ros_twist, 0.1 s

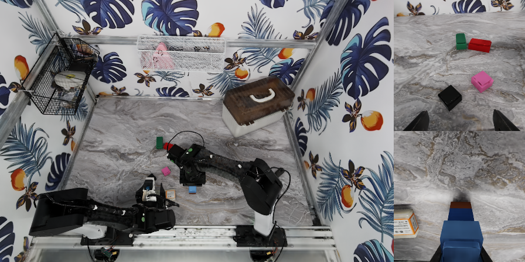R 194 -25 82, -3 0 -100, 1 -100 0, 31. L 182 143 80, 94 4 -34, 3 -100 -4, 68. Camera -123 -25 946, 57 -2 -82, 1 -100 2

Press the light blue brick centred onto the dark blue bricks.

right_twist: {linear: {x: -0.009, y: -0.007, z: -0.064}, angular: {x: -0.16, y: 0.10, z: 0.00}}
right_gripper: {position: 0.024}
left_twist: {linear: {x: 0.000, y: 0.000, z: 0.000}, angular: {x: 0.00, y: 0.00, z: 0.00}}
left_gripper: {position: 0.068}
